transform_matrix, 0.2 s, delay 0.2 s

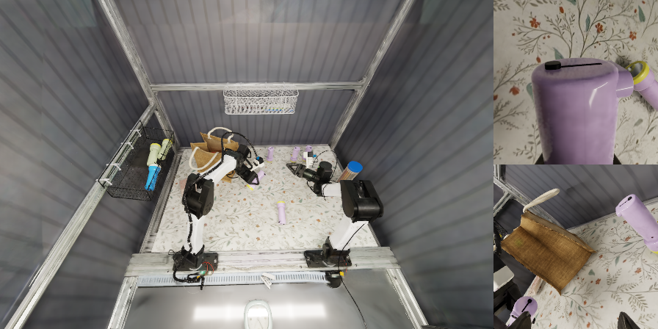R 433 -184 161, 63 77 -10, 47 -48 -74, 57. L 361 13 120, -7 -57 -82, -78 -48 40, 34. Camera -133 62 875, 63 0 -77, -2 -100 -1
right matrix: 0.613 0.473 0.633 0.433 -0.418 -0.485 0.768 -0.184 0.670 -0.736 -0.100 0.161; gripper: 0.057
left matrix: 0.619 -0.783 -0.067 0.361 -0.668 -0.480 -0.569 0.013 0.413 0.397 -0.820 0.120; gripper: 0.034

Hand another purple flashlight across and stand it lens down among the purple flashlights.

right matrix: 0.713 0.424 0.559 0.385 -0.481 -0.284 0.829 -0.109 0.510 -0.860 0.001 0.164
left matrix: 0.553 -0.827 -0.096 0.387 -0.625 -0.336 -0.705 -0.030 0.551 0.450 -0.703 0.140; gripper: 0.019
